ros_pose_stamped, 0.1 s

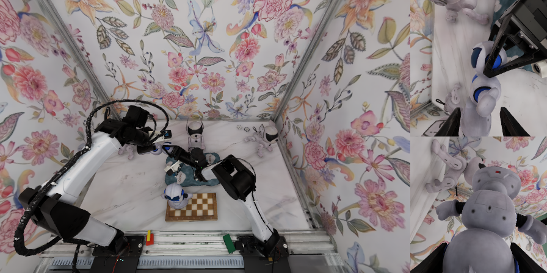R 403 139 149, 42 90 11, -42 8 90, 78. L 371 185 239, 45 -10 -89, -87 -24 -42, 49. Camera -52 -59 796, 64 0 -77, 0 -100 0
right_pose: {position: {x: 0.4032, y: 0.1395, z: 0.1493}, orientation: {x: 0.003, y: 0.666, z: 0.678, w: 0.311}}
right_gripper: {position: 0.0776}
left_pose: {position: {x: 0.3707, y: 0.1845, z: 0.2390}, orientation: {x: -0.758, y: 0.607, z: -0.215, w: 0.105}}
left_gripper: {position: 0.0490}

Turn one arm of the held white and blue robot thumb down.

right_gripper: {position: 0.0370}
left_pose: {position: {x: 0.3739, y: 0.1809, z: 0.2219}, orientation: {x: -0.759, y: 0.611, z: -0.205, w: 0.091}}
left_gripper: {position: 0.0481}
